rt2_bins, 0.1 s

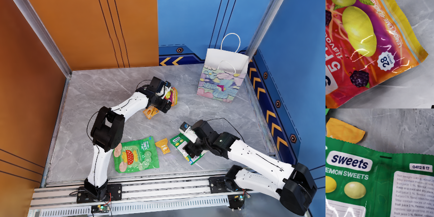R 183 -127 95, 35 36 -87, 72 -69 0, 82. L 437 -11 59, 34 -35 -87, -65 -76 4, 91. Camera -125 19 954, 51 -3 -86, -7 -100 -1

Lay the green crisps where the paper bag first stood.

0 128 128 128 128 128 128 33 118 133 128 130 131 130 0
